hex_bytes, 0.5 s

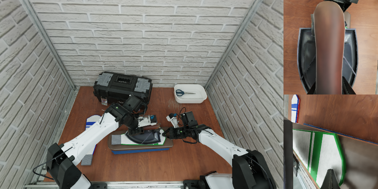R 154 768 311, -72 68 14, 69 67 26, 0. L 14 668 296, 46 89 6, 11 1 -99, 27. Camera 864, 2 78 63, 100 -2 0

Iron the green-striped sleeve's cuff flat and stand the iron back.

800800800800800800FFF7478029577FC7FF7FCFFF
